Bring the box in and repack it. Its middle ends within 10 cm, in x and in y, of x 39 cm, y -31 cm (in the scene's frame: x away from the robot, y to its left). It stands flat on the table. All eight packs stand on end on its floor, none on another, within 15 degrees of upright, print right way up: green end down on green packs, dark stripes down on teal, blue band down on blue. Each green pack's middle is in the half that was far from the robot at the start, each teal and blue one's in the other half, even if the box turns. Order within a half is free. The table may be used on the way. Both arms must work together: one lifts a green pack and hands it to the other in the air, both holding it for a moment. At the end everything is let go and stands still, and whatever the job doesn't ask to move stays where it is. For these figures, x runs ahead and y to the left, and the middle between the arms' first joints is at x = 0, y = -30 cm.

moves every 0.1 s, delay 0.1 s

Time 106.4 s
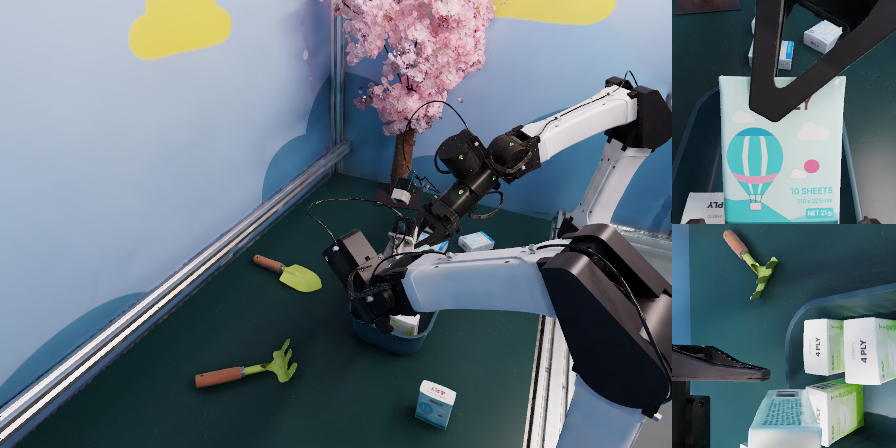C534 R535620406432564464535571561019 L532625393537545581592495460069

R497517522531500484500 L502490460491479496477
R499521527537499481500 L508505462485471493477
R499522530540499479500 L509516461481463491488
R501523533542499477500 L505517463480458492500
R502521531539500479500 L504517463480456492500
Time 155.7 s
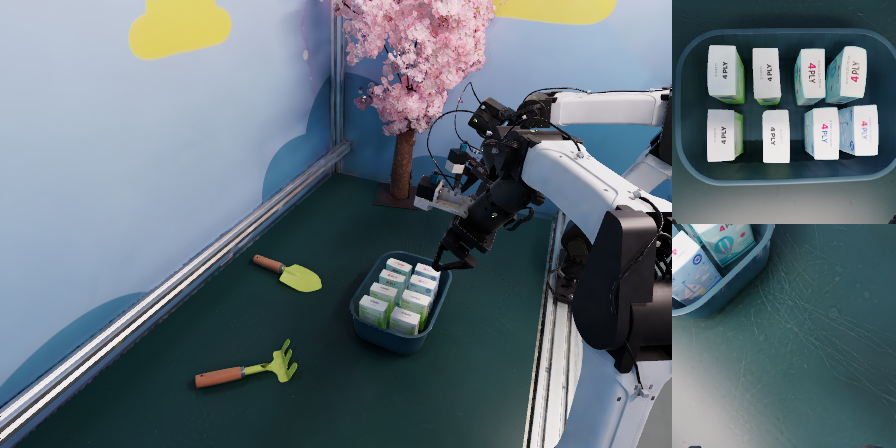C534 R573624456447583482470502595068 L549614397457587525545497589094

L492508497496499505500
L492507498497499504500
L492507498497499504500
L492507498497498504500
L493505499498498503500
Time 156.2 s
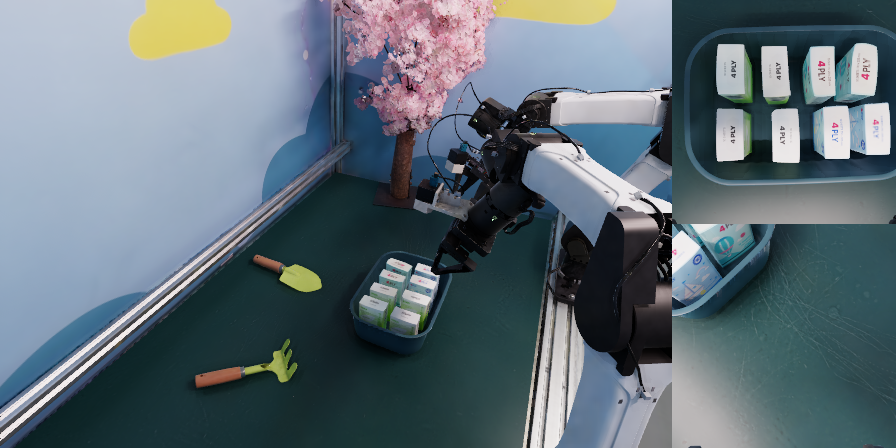C534 R573624456447583482470502595068 L549615395456586523545499589094

L495504501498499502500
L497505501
L499505501
L500505502
L501505502
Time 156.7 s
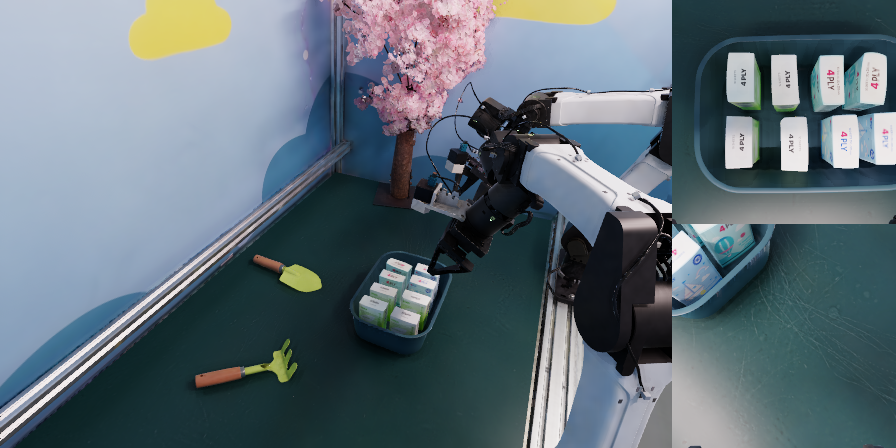C534 R573624456447583482470502595068 L547615395453586522544501590094

L501503501
hold
hold
hold
hold
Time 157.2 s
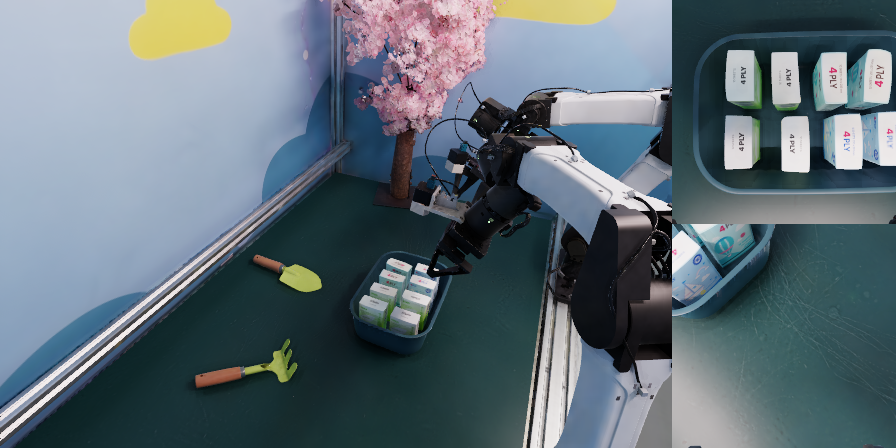C534 R573624456447583482470502595068 L547616395453586521544502590094

hold
hold
hold
hold
hold
